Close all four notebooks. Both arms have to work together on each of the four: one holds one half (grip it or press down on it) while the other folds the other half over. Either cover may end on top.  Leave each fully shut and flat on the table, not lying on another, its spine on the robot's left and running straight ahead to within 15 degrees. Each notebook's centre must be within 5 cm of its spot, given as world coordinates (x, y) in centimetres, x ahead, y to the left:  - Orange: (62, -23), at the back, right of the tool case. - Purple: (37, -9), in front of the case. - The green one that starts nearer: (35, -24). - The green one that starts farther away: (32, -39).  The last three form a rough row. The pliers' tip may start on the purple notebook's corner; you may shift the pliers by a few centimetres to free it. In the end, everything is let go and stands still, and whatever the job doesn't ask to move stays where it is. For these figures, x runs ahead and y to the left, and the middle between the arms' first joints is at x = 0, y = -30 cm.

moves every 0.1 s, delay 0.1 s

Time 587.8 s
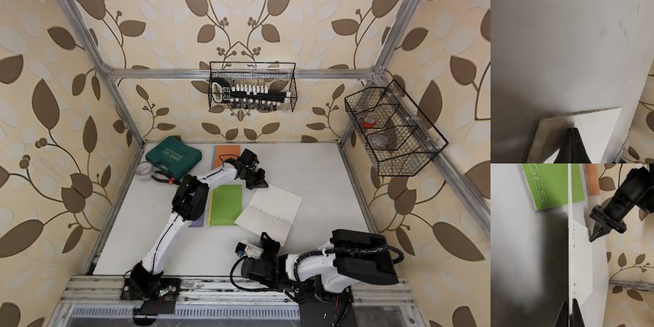C550 R520705331492540591523411541002 L529718394571570500570429500000

R504497499472494506499 L496508499499499503500
R503496499470493507499 L496508499499499503500
R503496499470492509499 L496508500499499503500
R502497498470491510499 L496508500499499503500
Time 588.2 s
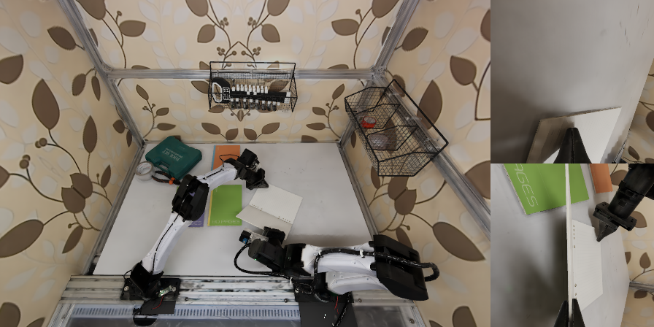C550 R522699334486556582533425557003 L529718394571570500570429500000

R501497498470491511499 L496508500499499503500
R500497497470490511499 L496508499499499503500
R501497498470491512499 L496508499499499503500
R501496498470491513499 L496508499499499503500
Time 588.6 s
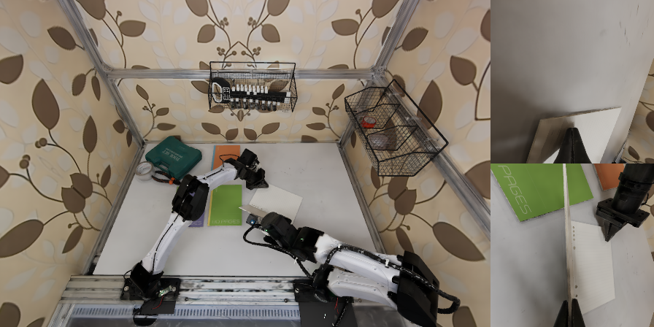C550 R525693340477570568542444571003 L529718394571570500570429500000

R502496498471491514499 L496509499499499503500
R502496498471491514499 L495509499498499503500
R503498499471491514499 L495509498498499503500
R504498499471492514499 L494510497497499504500
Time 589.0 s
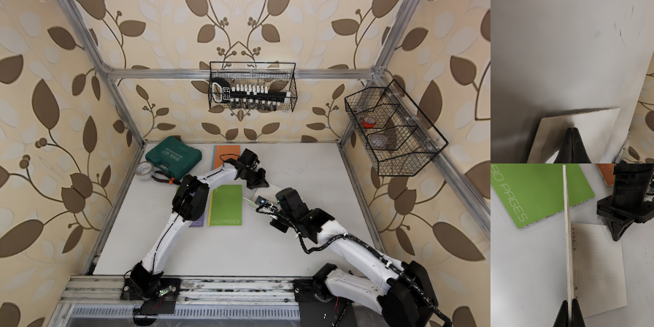C550 R529689346466578553549467580003 L530717395572569501569428499000

R506499499472492514499 L493511497497499504500
R508500498472492512499 L493510497497499504500
R511501498473491511499 L494509498497499503500
R512501498473491511499 L494508498497499503500
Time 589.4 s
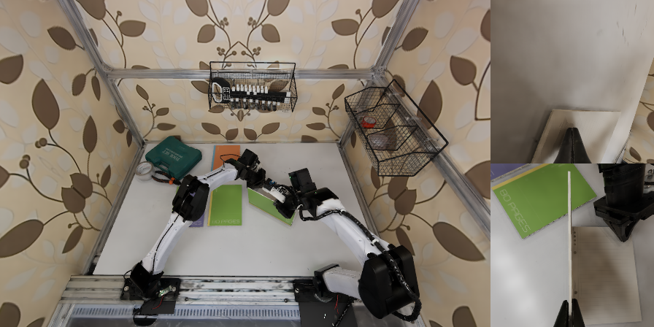C550 R531687354454581535555495584003 L530718394571570501570429499000

R514502499475491510499 L495507499498499502500
R515502501477491509499 L495508499498499502500
R515503501481491506499 L495508499497499502500
R515503501486491504499 L495508499497499502500
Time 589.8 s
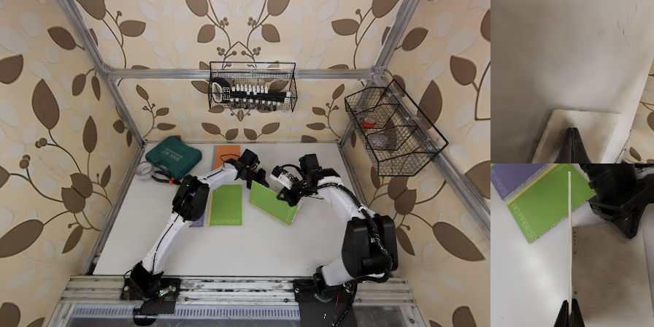C550 R535688361442580518555522581002 L530718394571570501570429499000

R513503498491491500499 L493501495496499504500
R512502497495492498499 L492495491494499505500
R510501494498492497499 L488480492494499505500
R510502494499492496499 L484467494496500504500
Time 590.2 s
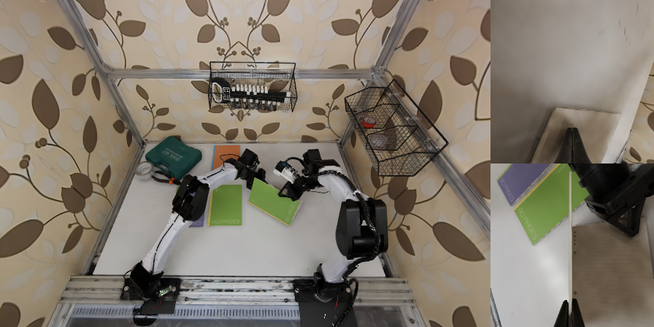C550 R537688364438578510554533578002 L529717394570571501571430500000

R510502493499492496499 L485463496497500502500
R510502494499492496499 L480453500502499500500
R509502494499492497499 L477442506508499498500
R509501494499492497499 L478436509511499495500
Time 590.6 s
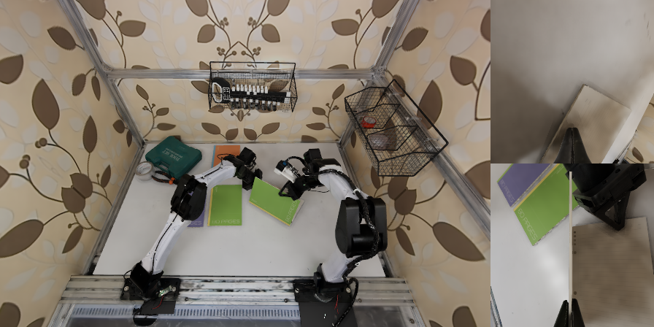C550 R537688365437577510554534577002 L522717391563578497578438505000

R507501495498494498499 L476432511516499495500
R504501495498496498499 L477429511520499494500
R502503492497495498499 L492428513520501490500
R502503490497493498499 L509427519520502486500
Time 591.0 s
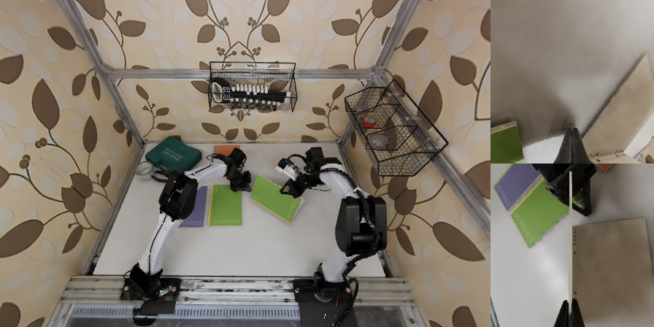C550 R539688367438577512556534575002 L507717388551586499585449509000

R502504488497492498499 L521433523519503484500
R502503489497493498499 L509436518519502486500
R501503491496498500499 L495435512520501489500
R499502493495502501499 L484429508521501491500
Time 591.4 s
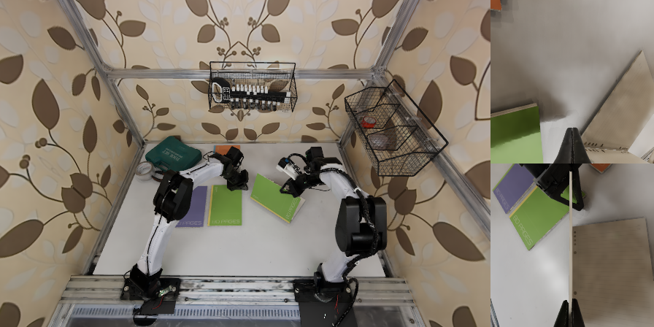C550 R539688368437577513558534574002 L503715388549587503587451507000

R500503491496500501499 L495425516522501488500
R500503487496497500499 L509429522521502485500
R499502486496498501499 L506435519521502487500
R499501486497497501499 L507443515518502488500
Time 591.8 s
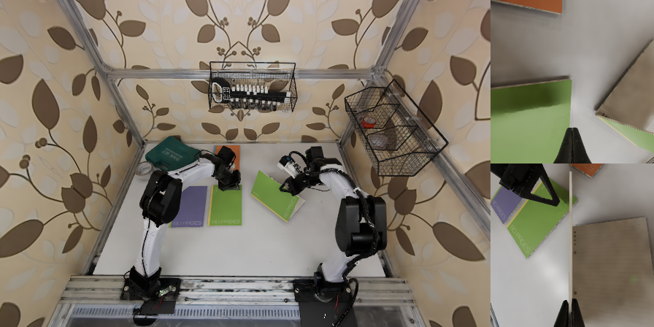C550 R538688370437576517563537568002 L494710386545589509589454505000

R498502486496500502499 L495440511519501490500
R496500486497502503499 L489433513521501490500
R495499486496505504499 L481431510523500491500
R496498486497501503499 L492434515522501490500
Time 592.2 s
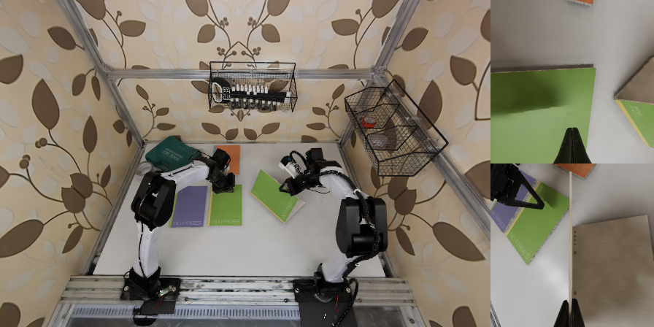C550 R538689371437575520568541560002 L486710382540591512591460505000

R496498488498502503499 L492437515522501490500
R496500488498504504499 L490441514523502491500
R495502486497506504499 L481444509522501493500
R494501487497507505499 L477440511524500494500
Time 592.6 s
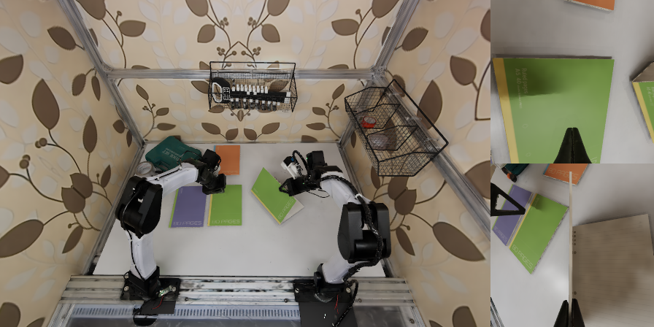C550 R538689371436572526573547550002 L475706379535592517593464504000

R493500489498507505499 L478438514526501494500
R492501489498507505499 L478441513526501494500
R492501489499507504499 L477444512526501495500
R492502489499508504499 L476446513526501496500
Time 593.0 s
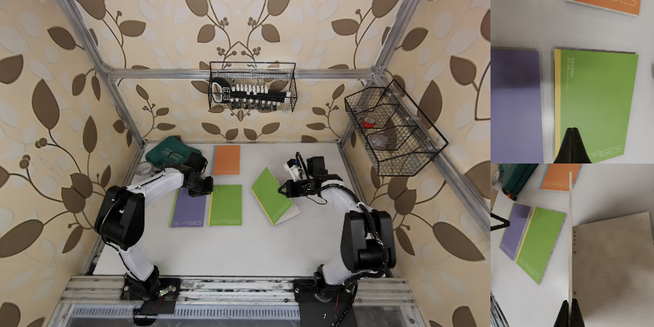C550 R537690370435568533576554536002 L461702375527593526596471504000

R493502490500508503499 L477447514526502496500
R494502492501510502499 L477447514527502496500
R494503493501511502499 L476449514527502496500
R495504494502511501499 L477449514527503497500
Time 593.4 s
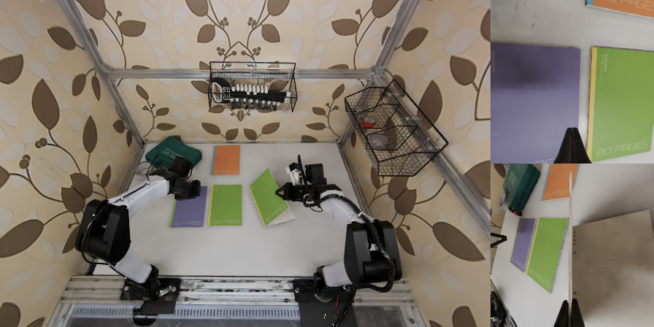C550 R534690367434564541575563523002 L448700371520592533597478504000

R495505494502512501499 L476450516528503497500
R494506494502512501499 L475450516529503498500
R495507494502512500499 L476452516529503498500
R494508493502511500499 L475451517530504499500
